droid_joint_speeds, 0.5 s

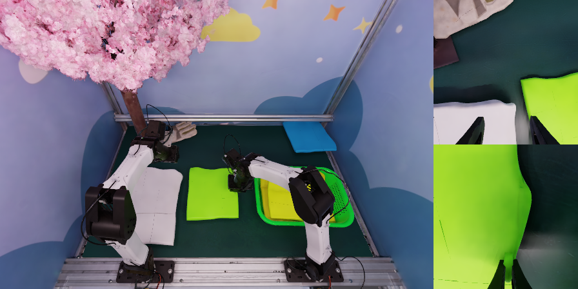R joints 39 116 85 -50 -2 39, 312 -43 30, 7 11 -99, 0 -99 -11, 9. L joints -5 96 80 -45 7 -1, 412 244 156, 47 -16 -87, -14 -98 11, 52. Camera -120 54 879, 64 -1 -77, 0 -100 1

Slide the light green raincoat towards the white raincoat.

[0.27, -0.11, -0.31, 0.00, 0.24, 0.22, 1.00, 0.00, 0.00, 0.00, 0.00, 0.00, 0.00, 0.43]
